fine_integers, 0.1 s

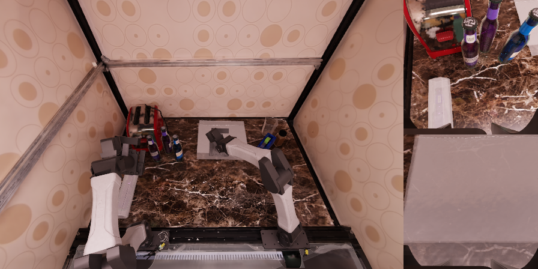R 421 -40 40, 59 -4 -80, -5 -100 1, 55. L 240 343 203, 62 -8 -78, -13 -99 -1, 58. Camera -125 62 876, 64 -1 -77, -1 -100 0
42131,-3974,4006,29558,-738,9745,5463,23988,34282,20318,29247,-2013,10261,5806

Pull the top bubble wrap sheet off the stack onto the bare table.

42043,-4461,2793,29731,-484,9388,5512,26039,31444,22868,28338,-2084,11657,6002
